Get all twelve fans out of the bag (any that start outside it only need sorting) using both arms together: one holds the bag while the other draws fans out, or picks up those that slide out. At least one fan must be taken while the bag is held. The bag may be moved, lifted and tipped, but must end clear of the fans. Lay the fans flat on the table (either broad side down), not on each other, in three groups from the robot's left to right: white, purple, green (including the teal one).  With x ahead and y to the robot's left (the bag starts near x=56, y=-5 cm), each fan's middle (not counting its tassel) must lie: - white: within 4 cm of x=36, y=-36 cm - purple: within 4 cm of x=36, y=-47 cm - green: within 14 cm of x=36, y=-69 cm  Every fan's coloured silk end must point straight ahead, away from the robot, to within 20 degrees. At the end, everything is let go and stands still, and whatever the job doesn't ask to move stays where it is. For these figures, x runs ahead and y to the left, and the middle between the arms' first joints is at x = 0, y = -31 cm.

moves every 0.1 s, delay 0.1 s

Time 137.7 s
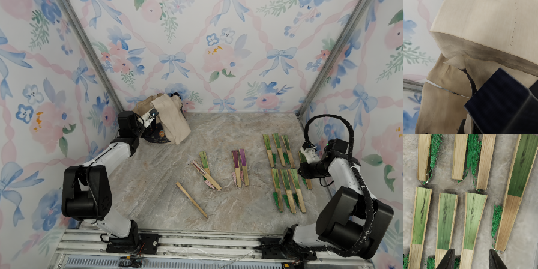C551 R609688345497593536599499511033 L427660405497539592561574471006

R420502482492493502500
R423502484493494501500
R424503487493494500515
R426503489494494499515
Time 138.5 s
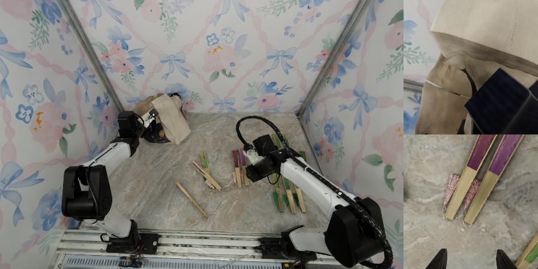C551 R552685341484596524589503546047 L427660405497539592561574471006

R425508503501492498500
R425509504502492498500
R428510504502492499500
R431509505502492499500
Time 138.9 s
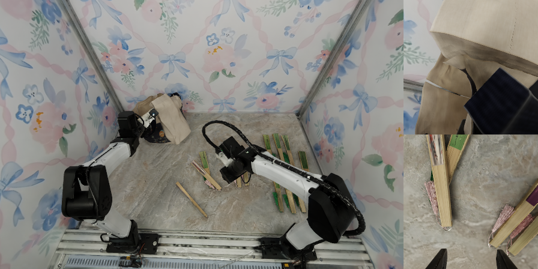C551 R525687340482596521580502560047 L427660405497539592561574471006

R448503508503495500500
R463498509504497501500
R484498507503501500500
R495501506502502499500
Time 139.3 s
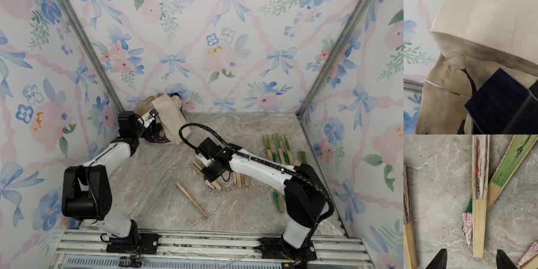C551 R507687342478595521574502567047 L427660405497539592561574471006

R501506503501502498500
R502508502500502497500
R502508502500502497500
R502508502500502497500
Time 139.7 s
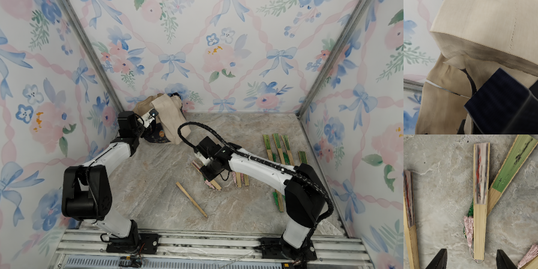C551 R506686343477595522574502567047 L427660405497539592561574471006

R501507502
R501504501
hold
hold
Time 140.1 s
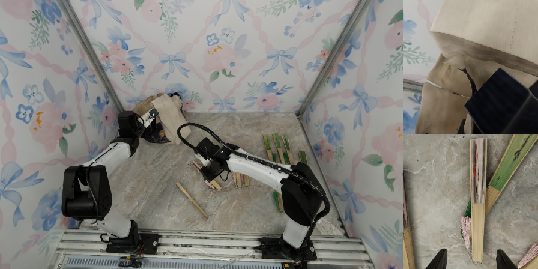C551 R507688343480595522575500566047 L427660405497539592561574471006

hold
R485522520499500499500
R470545539497500497500
R461553551498500498500
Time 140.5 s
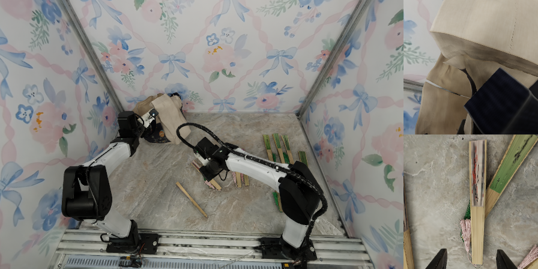C551 R504691346481596522575500566047 L427660405497539592561574471006

R464549551500500500500
R477525538502500503500
R482507530504499505500
R491500517503499505500
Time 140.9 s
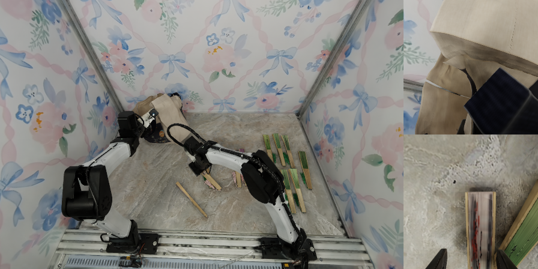C551 R493707359483596521576500565047 L427660405497539592561574471006

R497502510502498503500
R501508505
R504513503
R506517501
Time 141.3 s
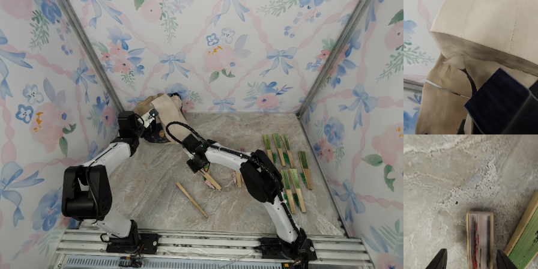C551 R490706362479595525576500565047 L427660405497539592561574471006

R508520499497499498500
R509519498497499498500
R509515498497499498500
R509511499497499498500
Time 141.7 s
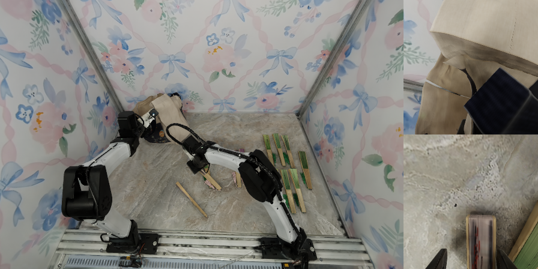C551 R490709362479595524576500565047 L427660405497539592561574471006

R508509499498499498500
R507509499498499499500
R507509499498499499500
R508509499498499498500
R507508499498499498500
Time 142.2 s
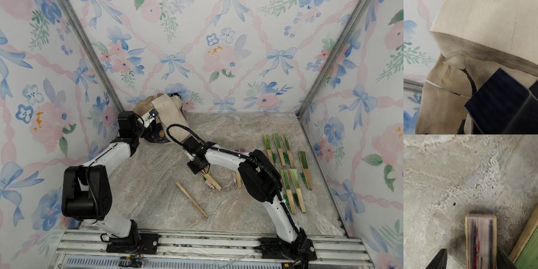C551 R491710362480595524576500565047 L427660405497539592561574471006

R505505500
R503504499
R502503498
R501502498
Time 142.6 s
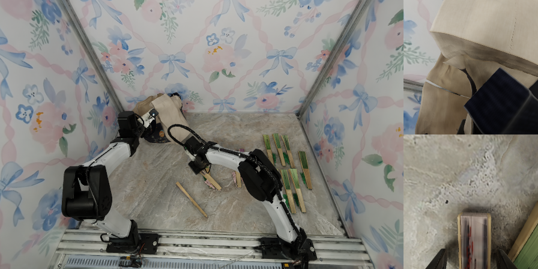C551 R492711363480595523576499565047 L427660405497539592561574471006

R501502498
hold
hold
hold
R501500499499500500466
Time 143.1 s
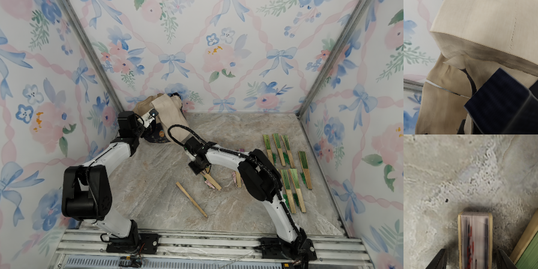C551 R492711362481595523575500566047 L427660405497539592561574471006

R500500500499500500466
R500500500500500500481
R499499500500500501487
R499499501500500501487
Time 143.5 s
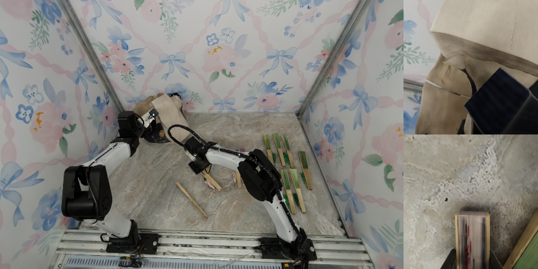C551 R492711362481595523575499566027 L427660405497539592561574471006

R500499500500500500487
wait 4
R508492492495500495490
R518485483490500490490
R516464487490501491490
R510446495494503494490
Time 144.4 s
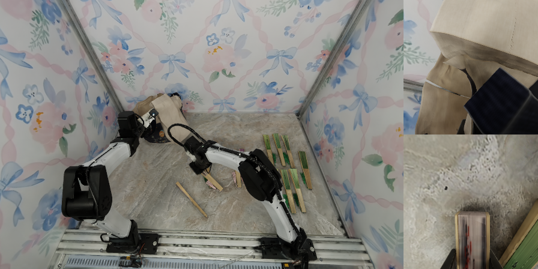C551 R495709360485597517575500566027 L427660405497539592561574471006

R514437515501514500490
R523438529506524504490
R547455541508538506490
R563461551512549507490
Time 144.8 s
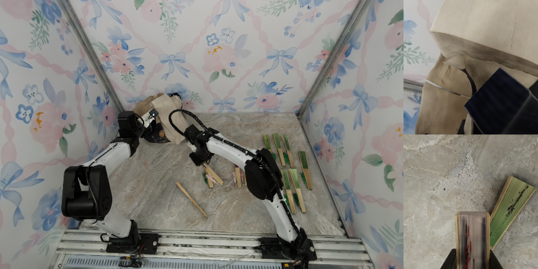C551 R498696365487598517583501556027 L427660405497539592561574471006

R567472551514551508490
R563484548515548507490
R544501537514536506490
R529512529512527505490
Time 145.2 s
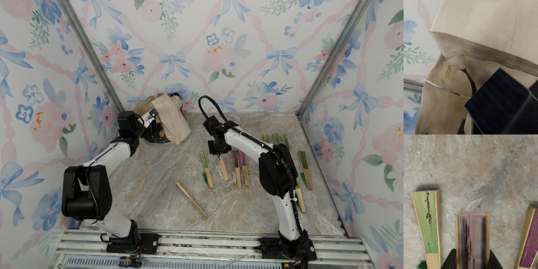C551 R520695377497596526599500513027 L427660405497539592561574471006

R512515518510515504490
R500516512509507503490
R497515509508503502490
R498515507506502501490
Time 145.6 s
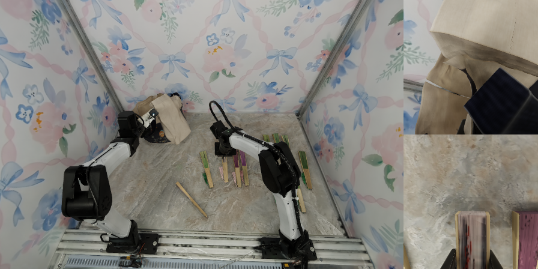C551 R527705379500596529600501498027 L427660405497539592561574471006

R499513505504502499490
R501511503503502499490
R501506503503502499490
R501501503503502499490
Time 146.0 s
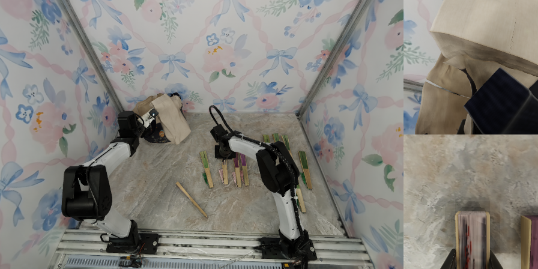C551 R527710378500596529600501498027 L427660405497539592561574471006

R499497505504502499514
R499496506504502499512
R499496505504502499509
R499497505504502499500
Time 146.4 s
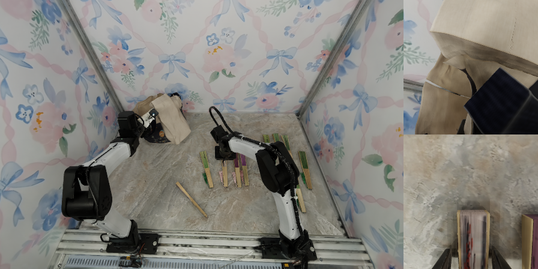C551 R527711378500596529600500498039 L427660405497539592561574471006

R499497504503502499500
R499497503
R502488494498500498500
R505478486495499497500
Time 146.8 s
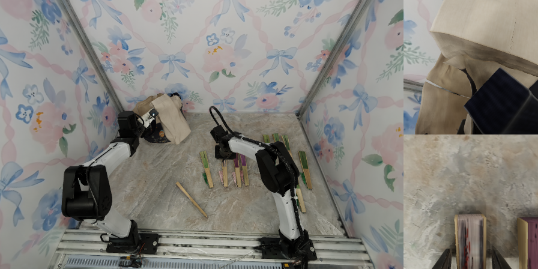C551 R528710379502595531600499496038 L427660405497539592561574471006

R498454483496497498500
R489432482499495500500
R467427471504490504500
R450433459507485506500
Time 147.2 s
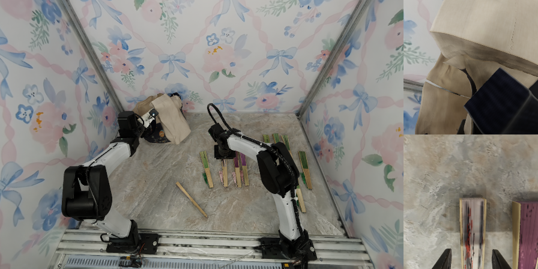C551 R526703375503596528600497499038 L427660405497539592561574471006

R447459447505484505500
R451483443502484502500
R473500455499490499509
R488503470499494499509
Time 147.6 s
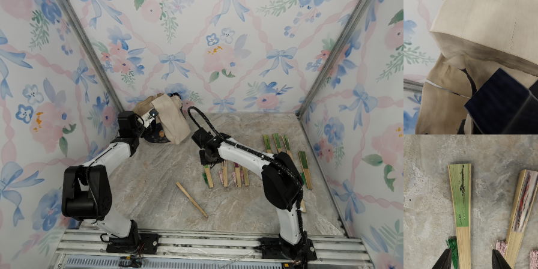C551 R507692360494595532598500518040 L427660405497539592561574471006

R499496487500498500506
R503491498
R503487501502501502500
R503487502502501502500
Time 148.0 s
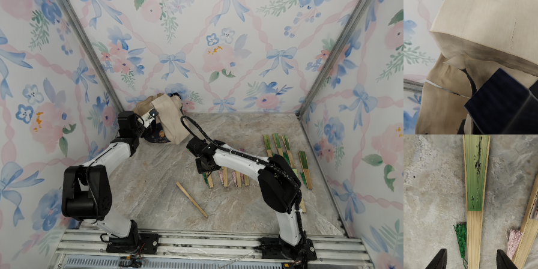C551 R504695354495595530597498522047 L427660405497539592561574471006

R503487502502501502500
R502487502502501503500
R502488501
R501490500
R501496500
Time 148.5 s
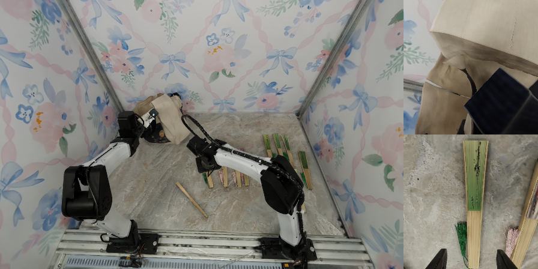C551 R505692354494595531598499522047 L427660405497539592561574471006

hold
R501503500
R501502500
hold
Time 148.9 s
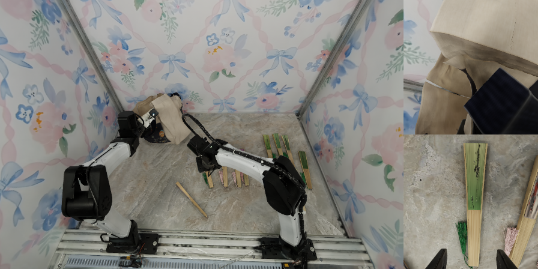C551 R505691354493595532598500522047 L427660405497539592561574471006

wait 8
R495515511501500501508
R491529523502500502508
R492541527
R494551524
R496544514499499499500
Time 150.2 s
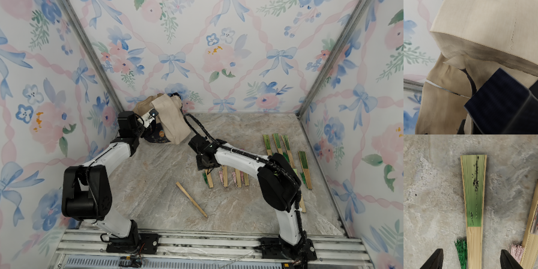C551 R504698360492594534598502519055 L427660405497539592561574471006

R497534507
R497523503500498499500
R498518501
R498518501499498498500
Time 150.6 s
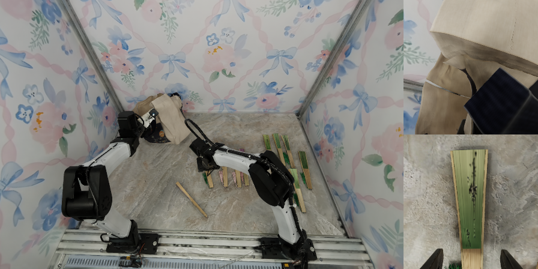C551 R504706362492594533598502518055 L427660405497539592561574471006

R500520499499498497500
R501522498498498497500
R502522498498498497500
R502519498498498497500
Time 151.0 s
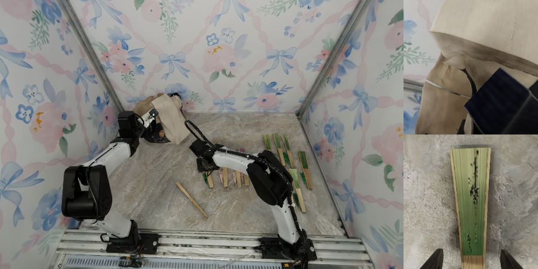C551 R504708362492594533598502518055 L427660405497539592561574471006

R502516498498498497500
R502513498498498497500
R501513498498498497500
R501513498498498497500
R502513498498498497500
R502512498498498497500
